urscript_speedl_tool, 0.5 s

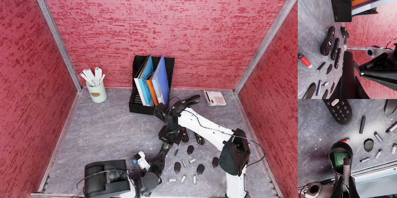R 104 767 349, -8 98 -19, 88 -2 -48, 9. L 78 799 315, 46 12 88, 5 -99 11, 20. Camera 910, 1 76 65, 100 -1 0

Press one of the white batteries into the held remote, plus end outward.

speedl(in_tool([0.000, -0.001, 0.000, 0.01, 0.00, 0.00]), a=5) # right
rq_move(255) # right
speedl(in_tool([0.000, -0.001, -0.001, 0.00, -0.01, 0.01]), a=5) # left
rq_move(255) # left
